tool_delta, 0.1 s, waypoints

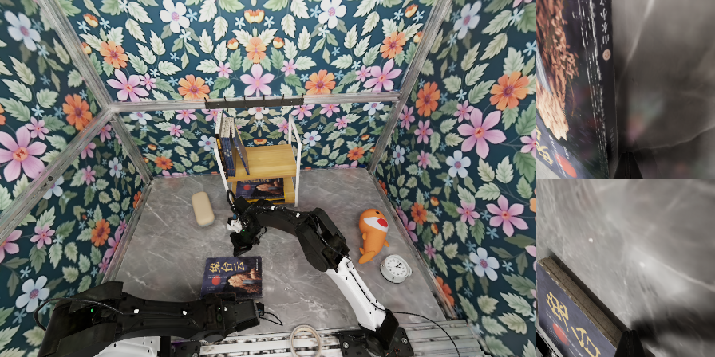R -136 806 394, -48 83 -29, 71 56 44, 0. L -144 808 222, -6 85 52, 3 53 -85, 0. Camera 821, -1 71 70, 100 2 0

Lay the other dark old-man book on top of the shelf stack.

R479516525493489507501 L506494509495504502500
